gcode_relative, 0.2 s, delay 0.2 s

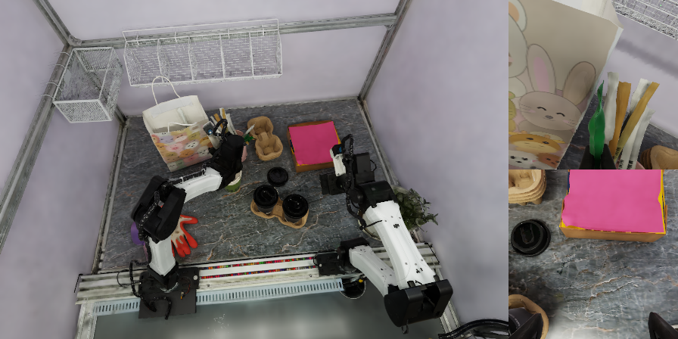R 246 -277 185, 62 8 -78, 13 -99 0, 82. L 468 102 187, 93 28 -23, 34 -88 32, 5. Camera -145 6 979, 49 -2 -87, -9 -100 -2

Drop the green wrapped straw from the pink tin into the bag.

T1 G91 G1 X0.0 Y0.0 Z0.0 A0.0 B0.0 C0.0 S82.7
T2 G91 G1 X-3.0 Y0.7 Z13.8 A1.1 B-0.3 C0.1 S2.3
